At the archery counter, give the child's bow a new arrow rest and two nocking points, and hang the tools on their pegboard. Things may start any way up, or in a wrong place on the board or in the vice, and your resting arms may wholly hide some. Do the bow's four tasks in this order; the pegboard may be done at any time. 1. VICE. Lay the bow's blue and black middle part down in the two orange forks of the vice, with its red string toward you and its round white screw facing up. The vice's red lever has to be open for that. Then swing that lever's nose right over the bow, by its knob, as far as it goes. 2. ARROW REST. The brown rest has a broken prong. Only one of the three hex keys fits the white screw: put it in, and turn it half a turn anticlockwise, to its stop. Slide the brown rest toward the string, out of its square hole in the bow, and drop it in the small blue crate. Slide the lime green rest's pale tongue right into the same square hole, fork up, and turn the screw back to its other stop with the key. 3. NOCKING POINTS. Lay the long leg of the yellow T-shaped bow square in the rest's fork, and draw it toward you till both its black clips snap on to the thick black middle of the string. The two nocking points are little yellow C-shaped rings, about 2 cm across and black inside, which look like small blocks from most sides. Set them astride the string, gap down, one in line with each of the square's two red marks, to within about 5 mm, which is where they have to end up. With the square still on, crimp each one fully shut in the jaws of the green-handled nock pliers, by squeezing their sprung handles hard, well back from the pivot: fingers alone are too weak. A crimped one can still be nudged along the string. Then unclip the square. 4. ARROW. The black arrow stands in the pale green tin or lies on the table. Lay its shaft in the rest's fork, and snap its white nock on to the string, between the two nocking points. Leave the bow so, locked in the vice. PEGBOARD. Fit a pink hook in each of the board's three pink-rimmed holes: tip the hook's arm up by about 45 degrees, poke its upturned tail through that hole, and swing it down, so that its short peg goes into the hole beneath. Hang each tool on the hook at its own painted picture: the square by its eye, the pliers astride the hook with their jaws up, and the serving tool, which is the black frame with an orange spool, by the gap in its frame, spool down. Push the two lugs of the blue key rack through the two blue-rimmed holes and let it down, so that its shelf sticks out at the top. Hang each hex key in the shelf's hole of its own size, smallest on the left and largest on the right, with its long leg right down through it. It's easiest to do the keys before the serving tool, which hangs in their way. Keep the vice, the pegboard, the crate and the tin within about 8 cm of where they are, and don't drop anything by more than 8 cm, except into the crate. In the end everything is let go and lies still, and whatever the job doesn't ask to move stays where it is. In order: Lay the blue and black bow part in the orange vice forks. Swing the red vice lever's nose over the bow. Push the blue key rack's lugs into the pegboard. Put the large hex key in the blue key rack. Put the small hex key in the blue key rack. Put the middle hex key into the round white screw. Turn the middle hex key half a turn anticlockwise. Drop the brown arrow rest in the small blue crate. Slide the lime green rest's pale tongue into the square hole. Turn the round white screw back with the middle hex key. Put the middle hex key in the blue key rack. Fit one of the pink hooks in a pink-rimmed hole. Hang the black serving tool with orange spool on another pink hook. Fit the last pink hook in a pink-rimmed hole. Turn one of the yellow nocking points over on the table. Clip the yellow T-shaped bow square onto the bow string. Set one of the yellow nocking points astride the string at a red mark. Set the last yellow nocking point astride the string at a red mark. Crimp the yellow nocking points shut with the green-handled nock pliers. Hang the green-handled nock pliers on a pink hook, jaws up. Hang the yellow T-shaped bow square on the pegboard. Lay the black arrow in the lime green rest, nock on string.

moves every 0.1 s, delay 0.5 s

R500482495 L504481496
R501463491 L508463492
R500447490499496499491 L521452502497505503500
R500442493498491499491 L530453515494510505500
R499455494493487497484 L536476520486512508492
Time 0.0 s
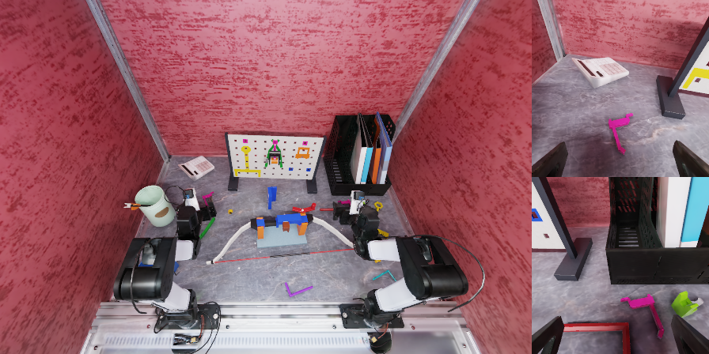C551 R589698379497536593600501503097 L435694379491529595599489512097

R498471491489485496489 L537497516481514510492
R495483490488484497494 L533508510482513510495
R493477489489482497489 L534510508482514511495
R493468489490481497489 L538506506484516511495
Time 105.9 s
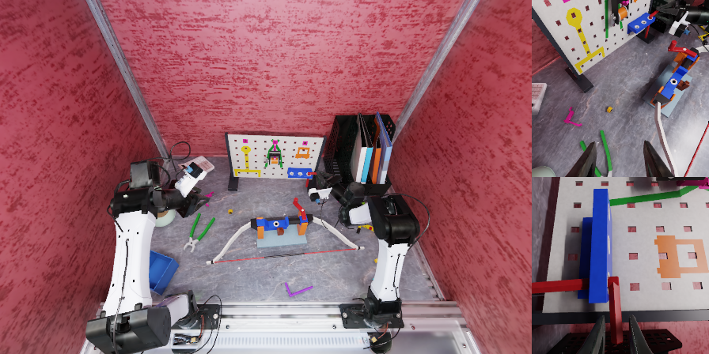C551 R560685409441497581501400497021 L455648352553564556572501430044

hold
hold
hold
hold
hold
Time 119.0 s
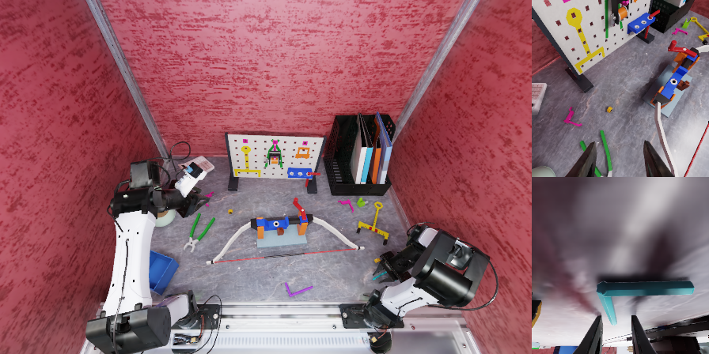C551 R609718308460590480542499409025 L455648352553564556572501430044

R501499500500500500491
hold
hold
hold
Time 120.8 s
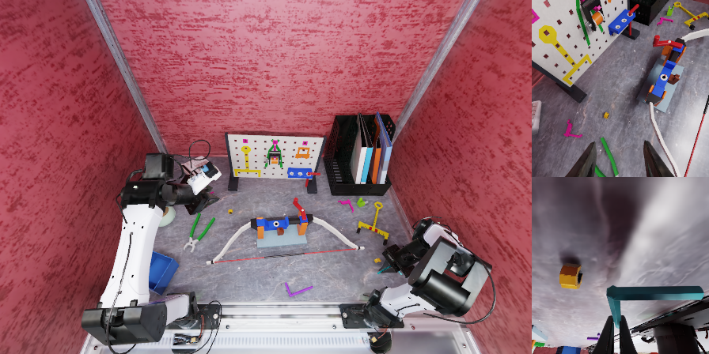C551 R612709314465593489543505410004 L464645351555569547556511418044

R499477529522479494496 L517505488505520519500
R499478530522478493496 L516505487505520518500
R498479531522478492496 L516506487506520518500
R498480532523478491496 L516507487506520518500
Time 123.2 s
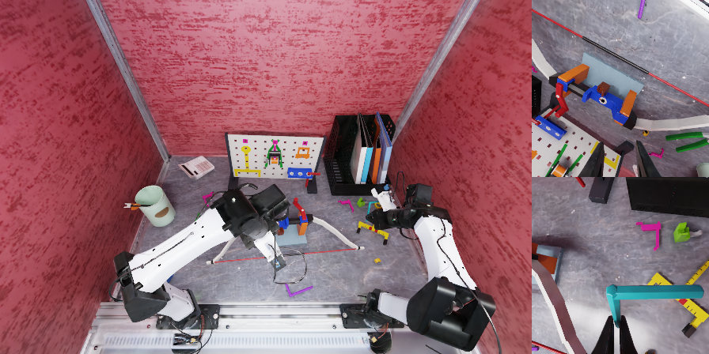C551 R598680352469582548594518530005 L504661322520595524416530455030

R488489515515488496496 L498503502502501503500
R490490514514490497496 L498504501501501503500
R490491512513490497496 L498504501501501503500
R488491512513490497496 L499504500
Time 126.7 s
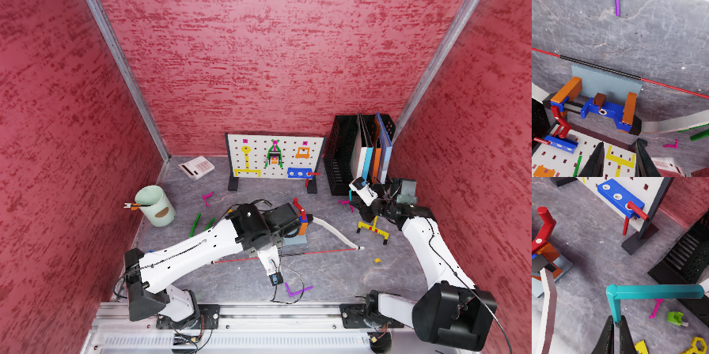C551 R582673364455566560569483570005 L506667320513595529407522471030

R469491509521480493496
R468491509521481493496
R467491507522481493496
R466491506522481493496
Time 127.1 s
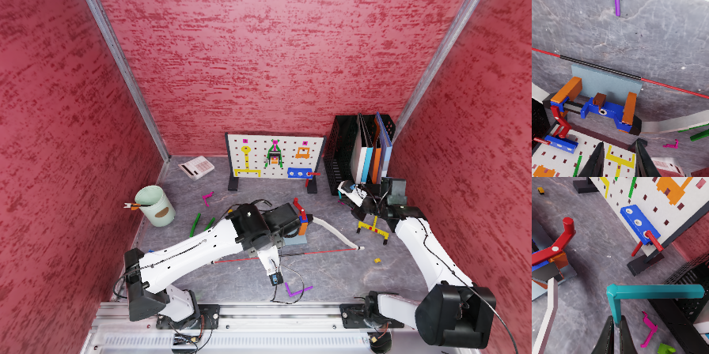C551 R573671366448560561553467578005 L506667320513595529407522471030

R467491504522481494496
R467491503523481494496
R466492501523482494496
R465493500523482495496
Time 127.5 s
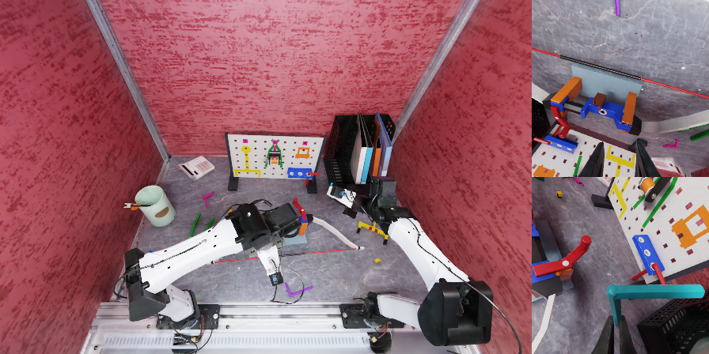C551 R563670367439553559533449579005 L506667320513595529407522471030

R464494498524482495496
R465494497524482496496
R465495495524482496496
R465494494525483497496
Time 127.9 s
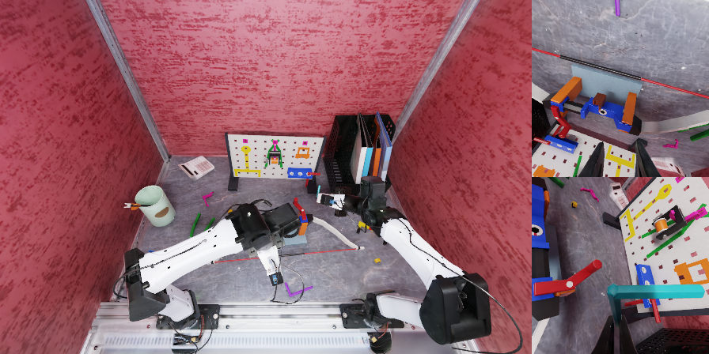C551 R552669367431545556514433573005 L506667320513595529407522471030

R467496493523484498496
R469497492522486498496
R473497493520488499496
R476497494518489499496
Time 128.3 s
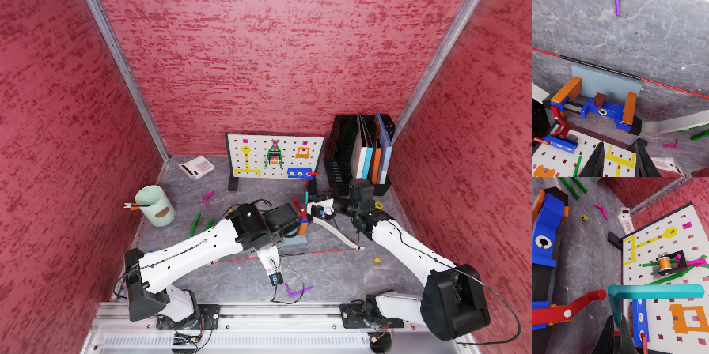C551 R541669364422538550498419559005 L506667320513595529407522471030

R478498494517490500496
R479499493516491500496
R479502491515491500496
R478502490515491500496
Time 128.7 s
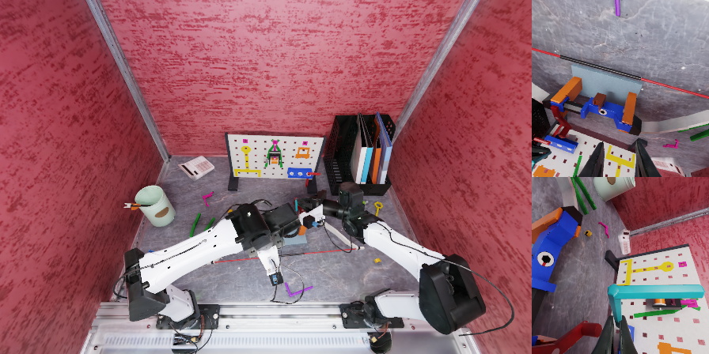C551 R531670361415532542487410541005 L506667320513595529407522471030

R478503490515491500496
R478504489515491500496
R478506487515491501496
R477507485515491501496
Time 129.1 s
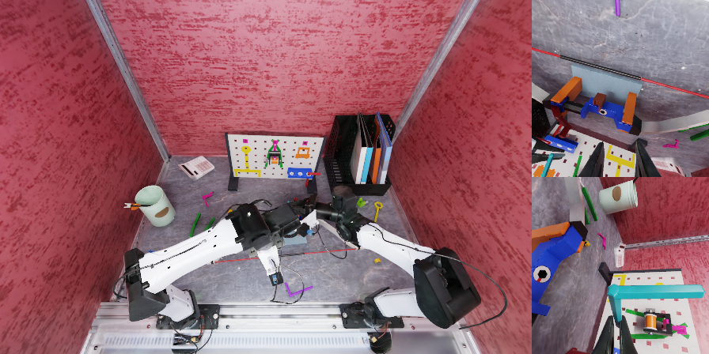C551 R524671357411527537482405526005 L506667320513595529407522471030

R476510481514490502496
R476509481514491502496
R480507483513492502496
R484504486510494503496
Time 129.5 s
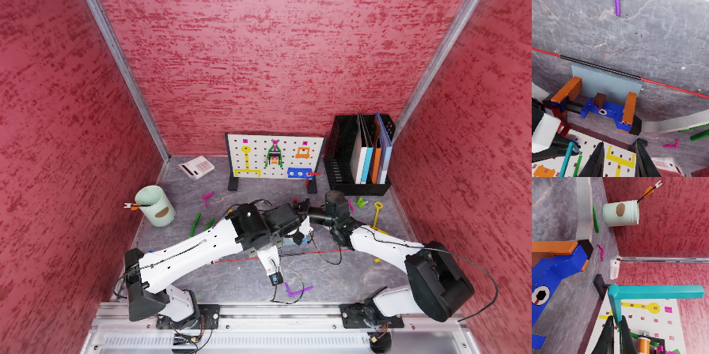C551 R517673353408524530479403512005 L506667320513595529407522471030

R488502489508496503496
R490502491506497503496
R491502492505498502496
R492502495504499502496
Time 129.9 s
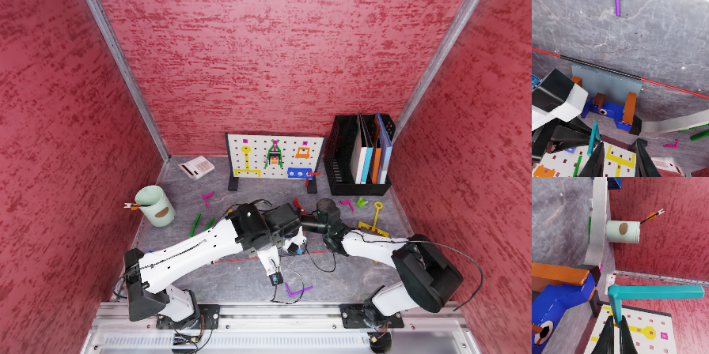C551 R510678345405521521478402500005 L506667320513595529407522471030

R493502496503499502496
R494503497503500501496
R494503496503500501496
R494503496
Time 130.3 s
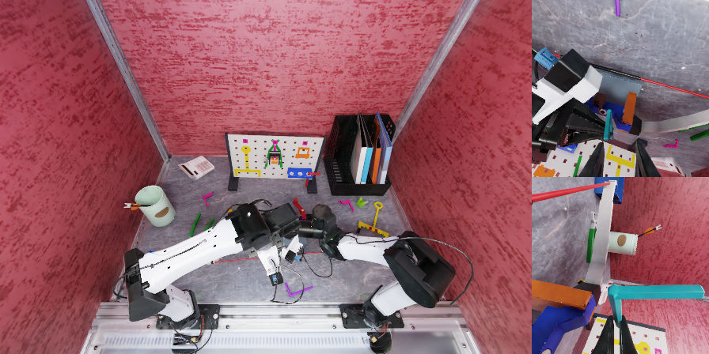C551 R507680340403518516480402493005 L506667320513595529407522471030

R496503500
R498502503
R499501505
R499501505
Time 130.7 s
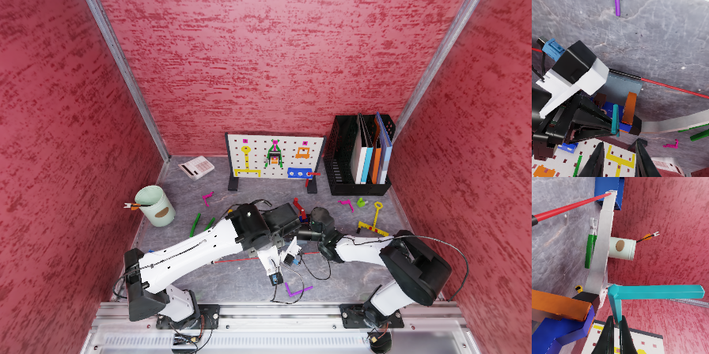C551 R505681338402517513482402490005 L506667320513595529407522471030

R499501505
R499501505
R499501504
R499501502
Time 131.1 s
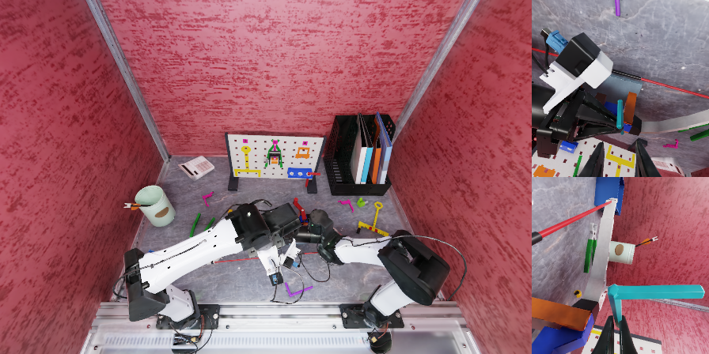C551 R504681336402516512482402489005 L506667320513595529407522471030

hold
hold
hold
hold
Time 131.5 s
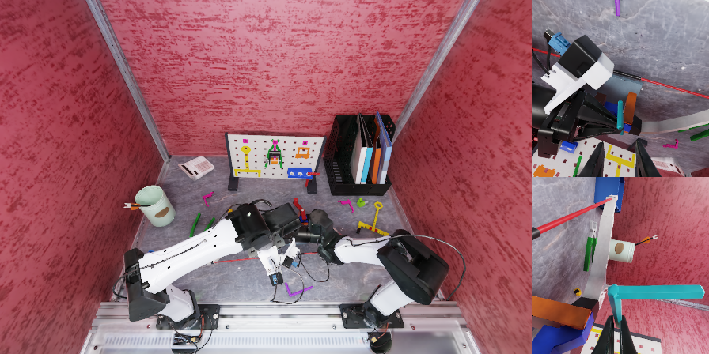C551 R504682337402516513482402488005 L506667320513595529407522471030

hold
L501507503499498500500
L501514505498497500500
L502514505498497500500
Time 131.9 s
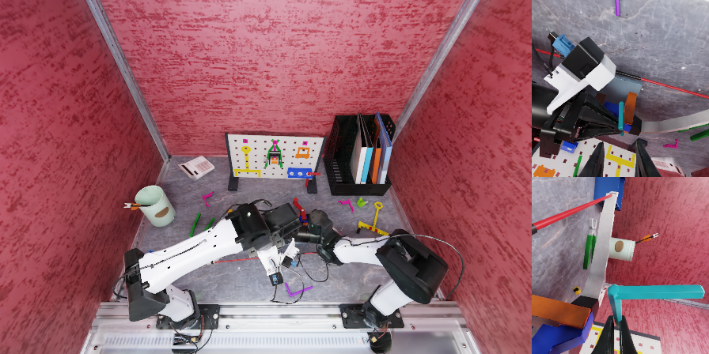C551 R504682337402516514482402488005 L506667320513595529407522471030

L505513507499497498500
L506511508499497497500
L506511508499497498500
L506509507499498498500
L507509506499499497500
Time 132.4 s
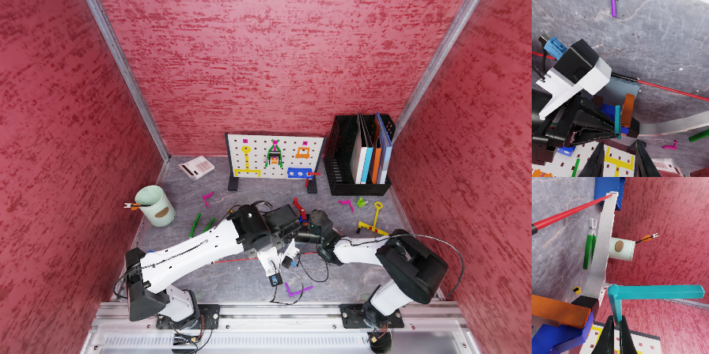C551 R504682337402516514482402488005 L505669319511595528406520471030

L506512506
L506510506
L506508506
L507508506
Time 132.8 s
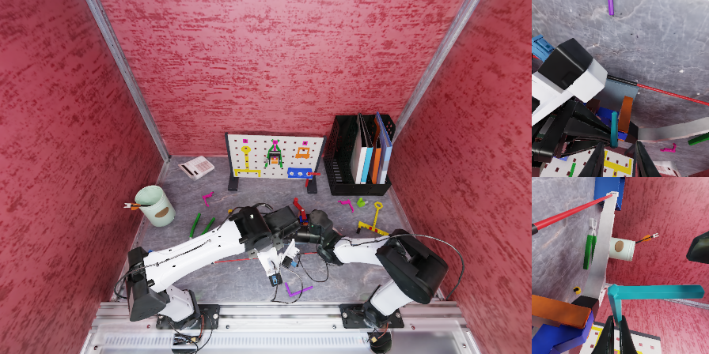C551 R504682337402516514482402488005 L505672320511596528407519470030

L506507505
L505505504
L505503504
L504503504
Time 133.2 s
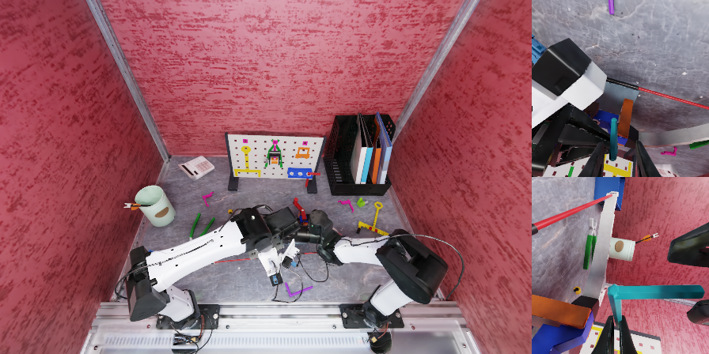C551 R504682337402516514482402488005 L506675321511596527407520469030

L504503504
L503503504
L503503503499500500494
L503503501499500500494
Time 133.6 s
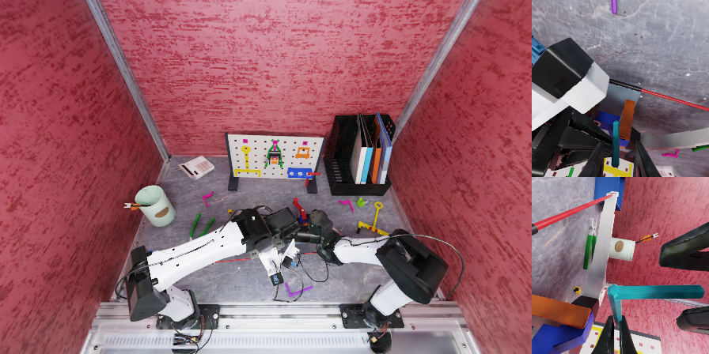C551 R504682337402516514482402488005 L506676322512595528407521469030

L502503500
L502501500
hold
hold
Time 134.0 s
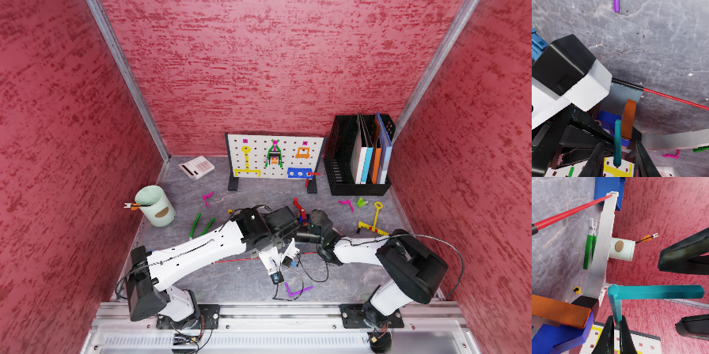C551 R504682337402516514482402488005 L506676322513595528408522469029

L500500500500500500476
L500500500500500500476
L500500500500500500492
hold
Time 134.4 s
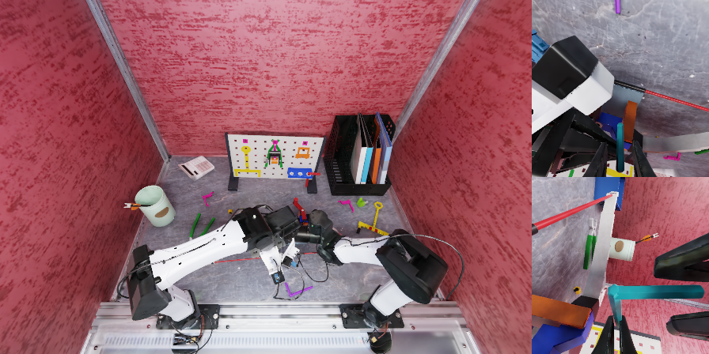C551 R504682337402516514482402488005 L507677322513595527408521469025

hold
hold
hold
hold
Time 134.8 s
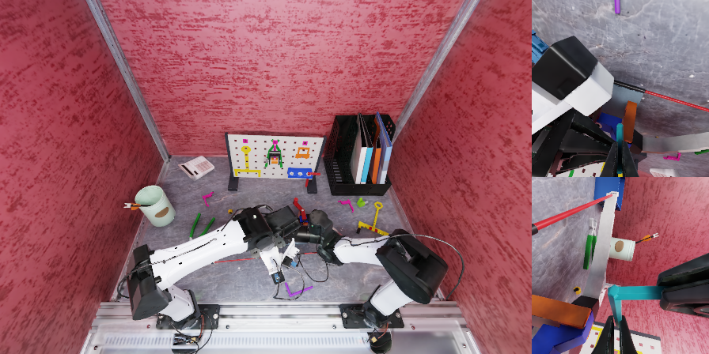C551 R504682337402516514482402488005 L507677322513596527407521469006

hold
hold
R500500500500499500516
R500500500500499500516
R500500500500499500512
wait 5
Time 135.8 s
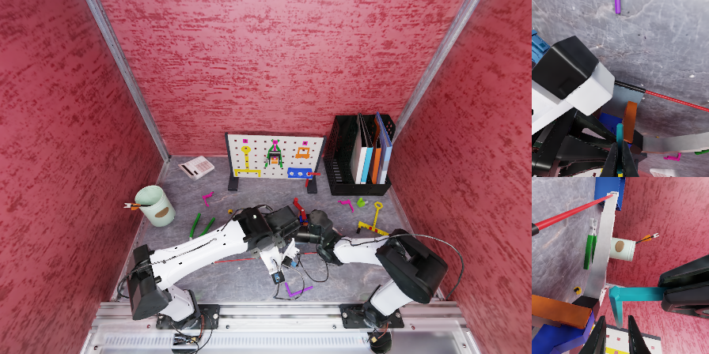C551 R504682337402516514482402488019 L507677323513596527407521469006

hold
hold
hold
hold
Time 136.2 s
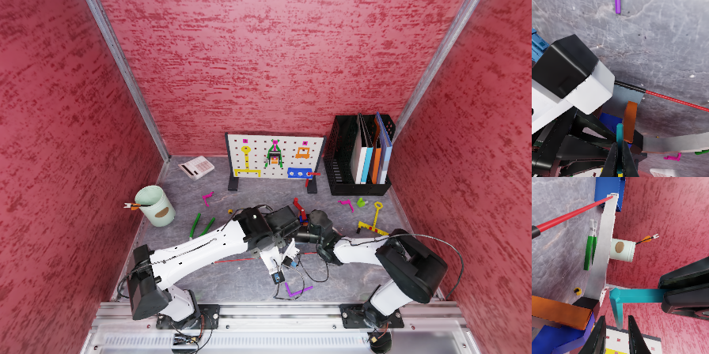C551 R503682337402516514482402488019 L507677323513596527407521469006

hold
hold
hold
hold
R500498501
R500498501
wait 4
R505498500 L500488501
R510498499 L500477501501499500496
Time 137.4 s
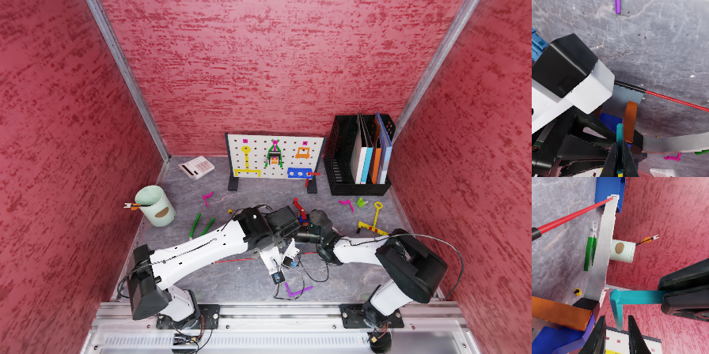C551 R503682337402516513482402488019 L507677323513596527407521469006

R516497499 L504464506504497495496
R520496497 L506457510506495491496
R520504496498502498500 L505460511507495490496
R524513494496502496500 L507457515508492487496
R528522492493501494500 L508455521510489485496
R527527492492501493500 L506456523511489485496
R520534491489500491500 L508452530512485483496
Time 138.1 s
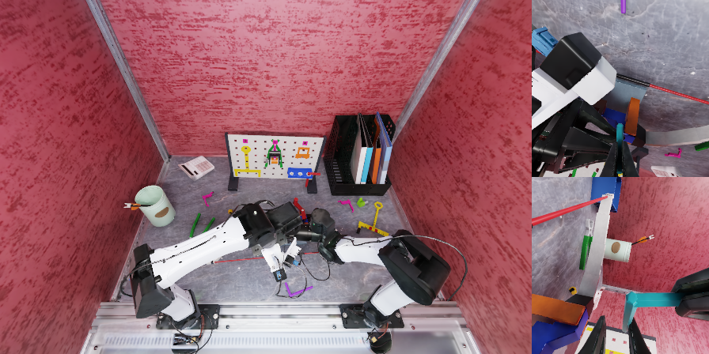C551 R505678337402513512485402485019 L509672323515595527408523468006

R513541490487500490500 L509449535513482480496
R509544489486499489500 L506453534514483483496
R508547488485498489500 L511448540516481479496
R508548487484498488500 L517442547518479475496
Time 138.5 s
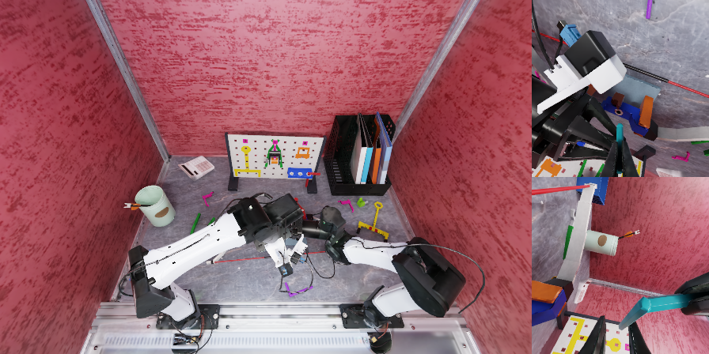C551 R510670338401506515491403477019 L514664324525593527412534467006

R507549487484498488500 L517443546519481477496
R506550486483497488500 L522439553520480473496
R505551483483496488500 L518441548521483476496
R504551482483495488500 L517442546522486477496
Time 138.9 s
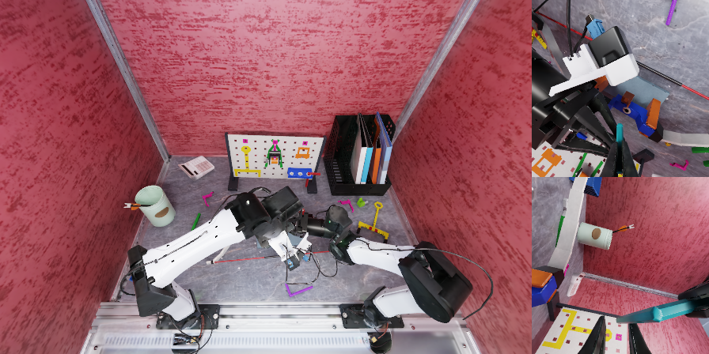C551 R513667339401503517493404474020 L516660325530591527418540458006

R503551480482494488500 L515442543523489480496
R503551479482494488500 L522437551524485475496
R503551479482494488500 L522437551524485475496
R503551478482493488500 L521437549525487476496
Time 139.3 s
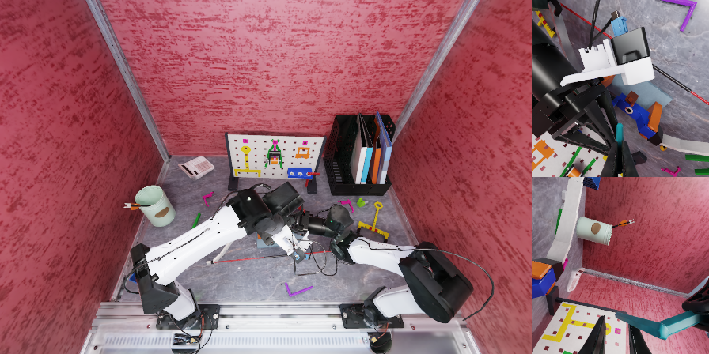C551 R514666341402502520492404473020 L518659328533590528427543447006

R502551476482492488500 L520438546526489478496
R501551475482492488500 L519438545526491479496
R501551475482492488500 L519438545526491479496
R501551475482492488500 L519438545526491479496
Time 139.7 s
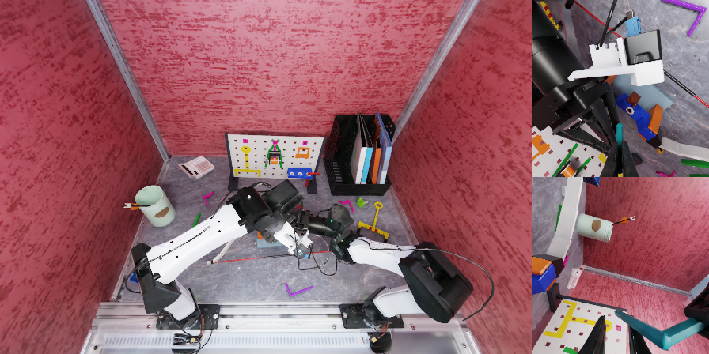C551 R514666342403502522492404473020 L519659330534590528431544442006

R501553474482491488500 L519440544526492480496
R500557472480490487500 L526441551525487475496
R500561469479489486500 L526447548523488477496
R499564468478488485500 L533448554522484472496
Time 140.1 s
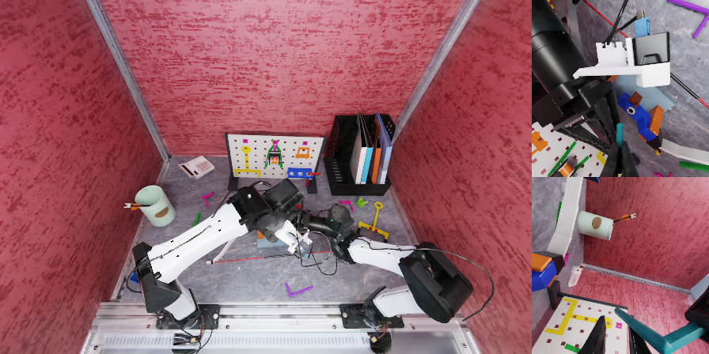C551 R515666343403502524492404473020 L519658331534589529434545440006

R497559465479486487500 L540452555519483468496
R500529481489493493500 L535489532502487474496
R501508494497498498500 L534519521490491480496
L534533520485492481496
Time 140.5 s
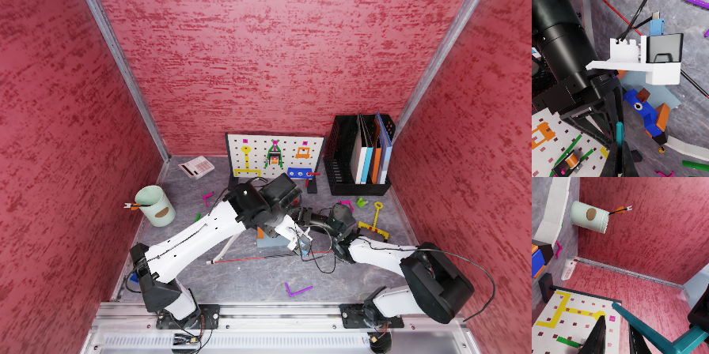C551 R515664345404499527492405470020 L519654334537586534439550438006

R501497501 L535544521482493482496
R501497502 L536549520481494482496
R500496502 L535551520481495481496
R500494503502502502500 L534552519480496480496
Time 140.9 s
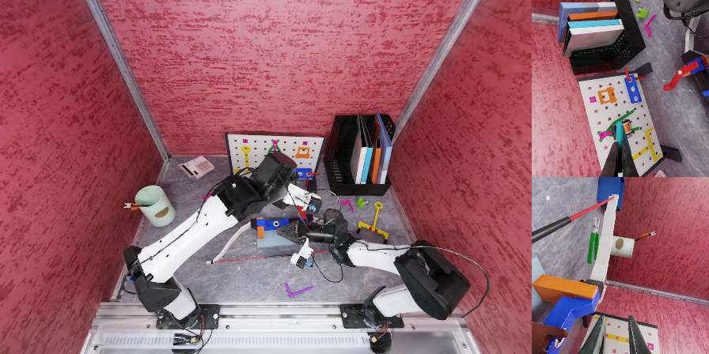C551 R515680336402517513482402489020 L526630354552556565475582449006

R500494503502502502500 L533555519480497480496
R500495503 L532556519480498479496
R500496502 L530558517480500480496
R500497501 L529558513481501483496
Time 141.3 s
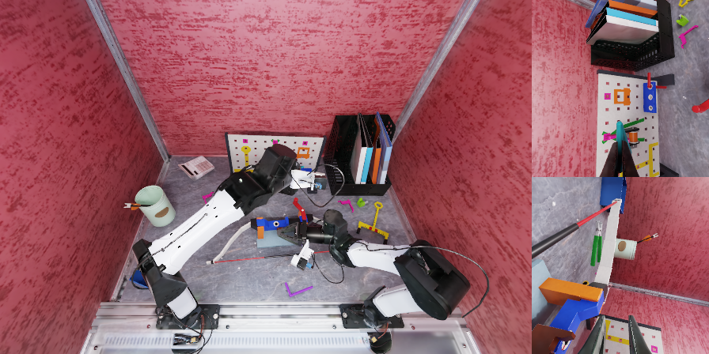C551 R515681335402518513481402490020 L529627366553544572503584446006

L528557508482503486496
L527555499484506492496
L525556496484507494496
L524558495484507496496
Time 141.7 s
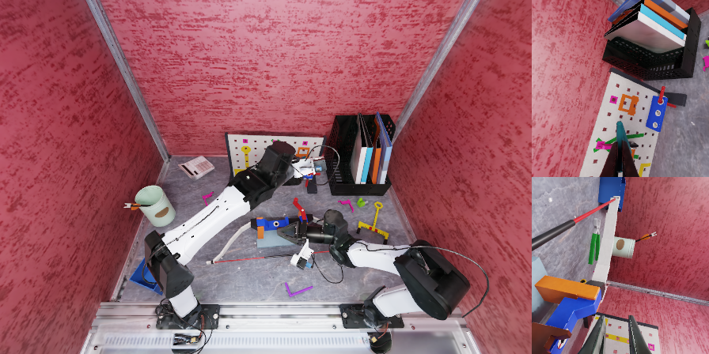C551 R515681336402516514482402488020 L532629377554535577530577444006

L523561496484507497496
L524565496483507498496
L523566495483508499496
L523566495483508499496
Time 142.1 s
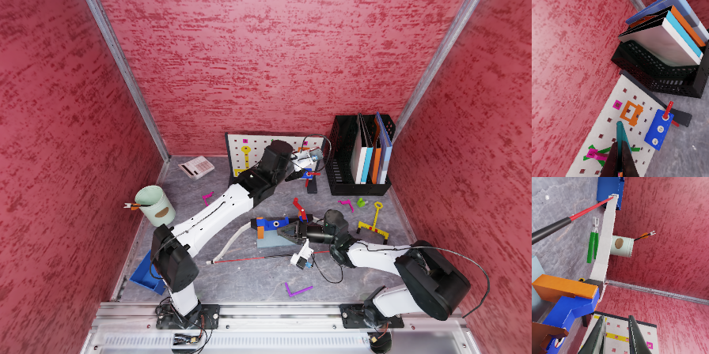C551 R515680336402516514483402488020 L533630384555528579547568444006

L523565494484508499496
L523563492484509501496
L524563489485509503496
L524561487485510505496
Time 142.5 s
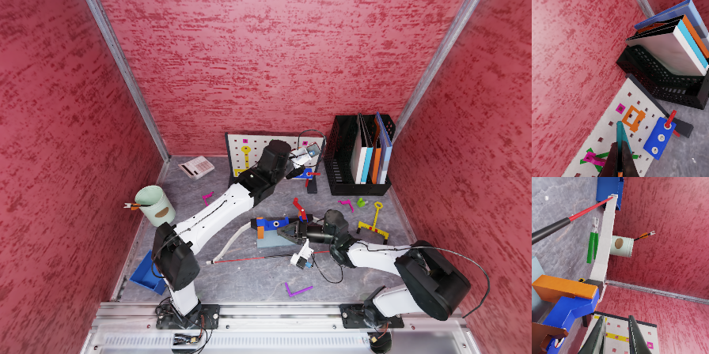C551 R515680336402516514483402488020 L533630386555523580555562444006

L523561486486510506496
L523562486486510506496
L523562486486510506496
L520557488487509506496
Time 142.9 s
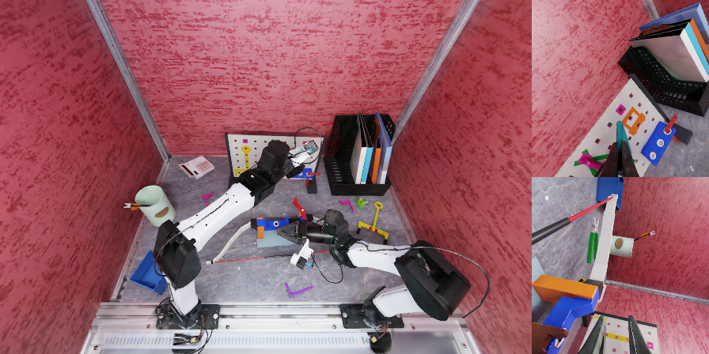C551 R515680336402516514483402488020 L533631389555521581559558444006

L516541488490508505496
L511520489494506503496
L505504492498503501496
L500499496
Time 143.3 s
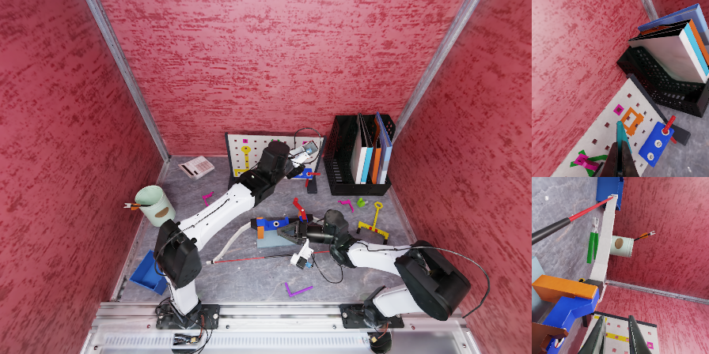C551 R515680336402516514483402488020 L534634389556523580559556442006

L498498499
L497498500
L497497500
L498497500
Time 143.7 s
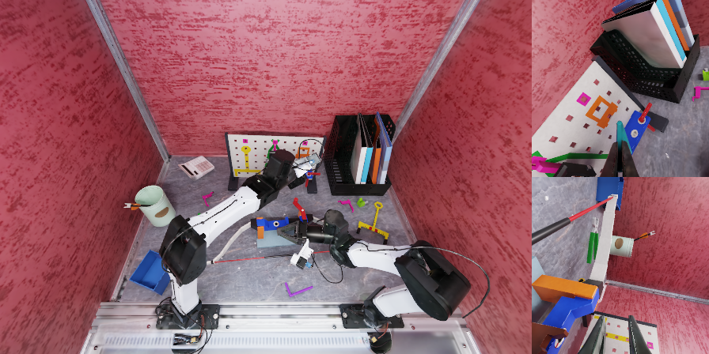C551 R515680336402516514483402488020 L538646386560533573552552433006

L498496500
L498496500
L498497500
L498497500
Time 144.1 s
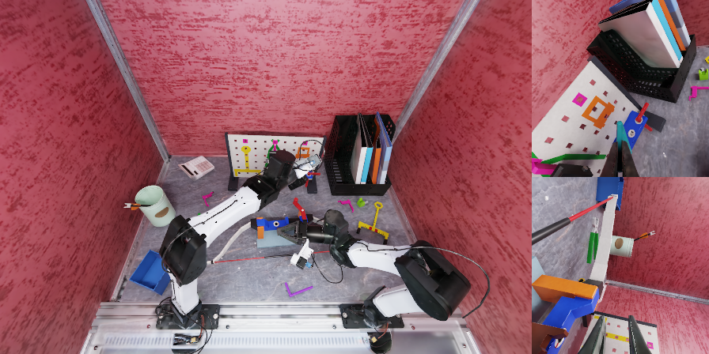C551 R515680336402516514483402488020 L539647386560534572552552432006

L499497500
L499496499
L499495500
L497500508498498493496
L496506518496495487496
L496511523495494483496
L495511527495493481496
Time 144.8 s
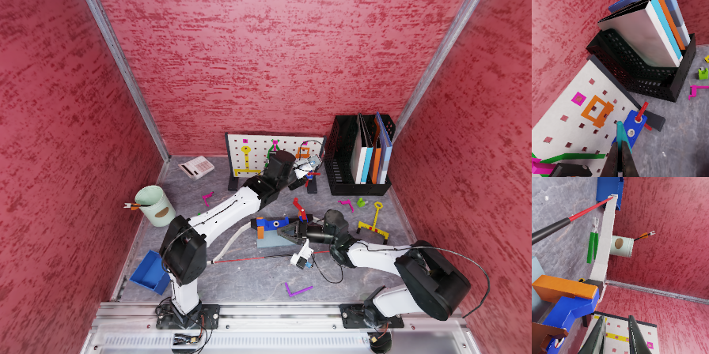C551 R515680336402516514483402488020 L539647386560535572551552432006

L496514527495494482496
L499518525494495483496
L499521524494496484496
L499521523494496485496
L498520521495496485496
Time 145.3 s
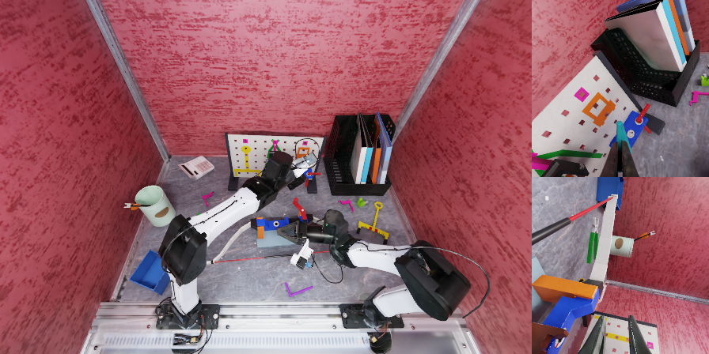C551 R515680336402516514483402488020 L537648388560531574559545433006

L497519520495497486496
L497519519496497487496
L496518519496498488496
L496518518496498488496
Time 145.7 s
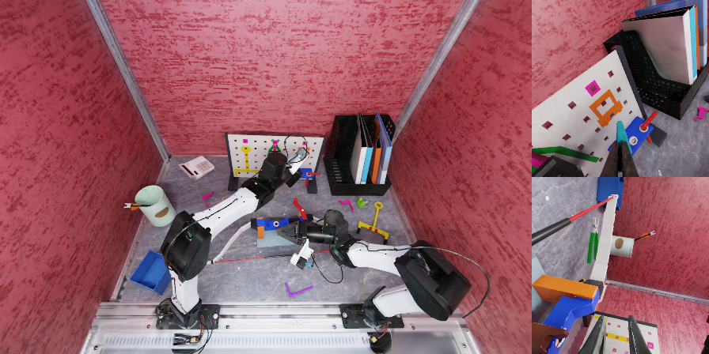C551 R515680336402516514483402489020 L535651394559525576569532435006

L496519518496498488496
L496518517496498488496
L496518517496498488496
L496517515497499490496
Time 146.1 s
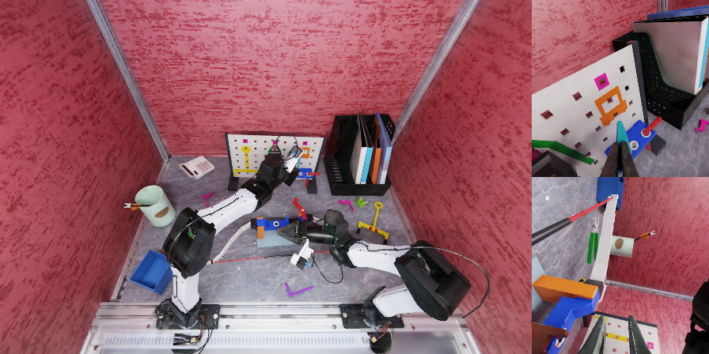C551 R515680336402516514483402489020 L533653398559521578575521438006

L497517513498499492496
L499518510499500495496
L501520508499500497496
L502521508
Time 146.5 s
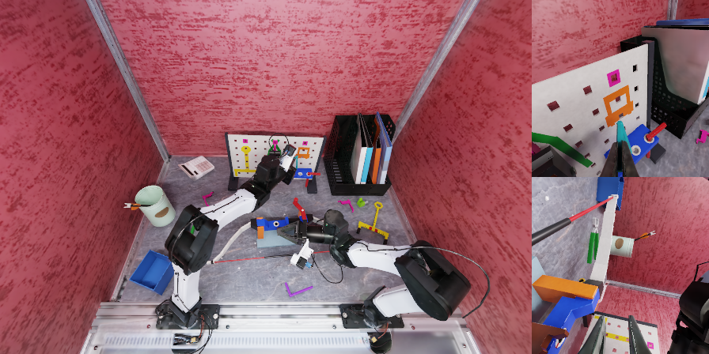C551 R515680336402516514483402489020 L531655401559517579579510440006

L501522508
L501522507
L501523507
L501523507
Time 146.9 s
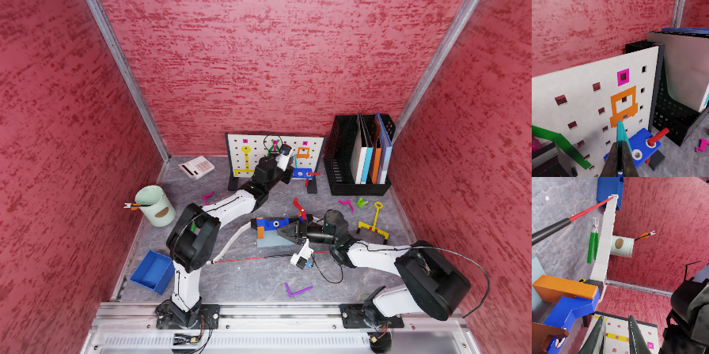C551 R515680336402516514483402489020 L529656403558513580580504441006

L501523507
L501523507
L501523507
L501521506
